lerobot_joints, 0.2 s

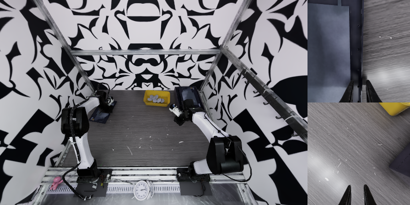R joints 5 87 60 -41 -16 -35, 336 -231 102, 32 31 -90, 68 -73 -1, 21. L joints 3 124 93 -45 4 14, 465 323 17, 21 -5 -98, -19 -98 1, 21. Camera -49 -55 801, 62 -1 -78, -1 -100 1
{"right_j1.pos": 4.8, "right_j2.pos": 86.9, "right_j3.pos": 60.5, "right_j4.pos": -41.0, "right_j5.pos": -16.1, "right_j6.pos": -34.8, "right_grip.pos": 22, "left_j1.pos": 3.2, "left_j2.pos": 124.2, "left_j3.pos": 93.3, "left_j4.pos": -45.0, "left_j5.pos": 4.0, "left_j6.pos": 14.3, "left_grip.pos": 23}

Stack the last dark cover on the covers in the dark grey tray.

{"right_j1.pos": 4.8, "right_j2.pos": 86.9, "right_j3.pos": 60.5, "right_j4.pos": -41.0, "right_j5.pos": -16.1, "right_j6.pos": -34.8, "right_grip.pos": 23, "left_j1.pos": 3.3, "left_j2.pos": 124.7, "left_j3.pos": 93.3, "left_j4.pos": -43.9, "left_j5.pos": 4.0, "left_j6.pos": 14.6, "left_grip.pos": 22}
